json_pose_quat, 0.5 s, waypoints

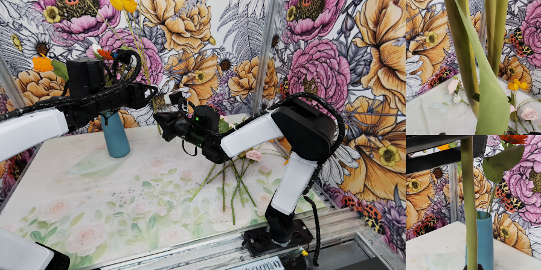R 337 3 289, 71 69 15, 70 -71 -1, 4. L 341 17 381, 64 -76 -15, -75 -65 10, 44. Camera -284 7 633, 80 -20 -57, -25 -97 0
{"right": {"position": [0.337, 0.003, 0.289], "rotation": [0.289, -0.606, -0.245, -0.699], "gripper": 0.004}, "left": {"position": [0.341, 0.017, 0.381], "rotation": [0.304, 0.702, -0.287, 0.577], "gripper": 0.044}}

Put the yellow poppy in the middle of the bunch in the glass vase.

{"right": {"position": [0.339, 0.002, 0.289], "rotation": [0.287, -0.608, -0.245, -0.698], "gripper": 0.024}, "left": {"position": [0.341, 0.012, 0.383], "rotation": [0.308, 0.697, -0.289, 0.579], "gripper": 0.000}}
